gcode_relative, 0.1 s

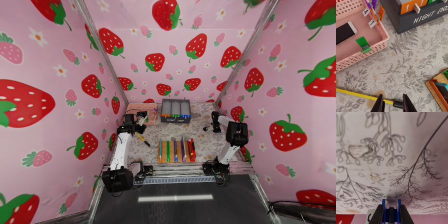R 324 -415 26, -3 -34 -94, 100 -5 -1, 22. L 291 274 206, 55 -32 -77, -50 -87 0, 25. Camera -119 87 893, 63 -2 -77, -3 -100 0

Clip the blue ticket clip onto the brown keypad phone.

T1 G91 G1 X0.4 Y0.0 Z2.8 A0.0 B0.0 C0.0 S15.4
T2 G91 G1 X0.0 Y0.0 Z0.0 A0.0 B0.0 C0.0 S25.4
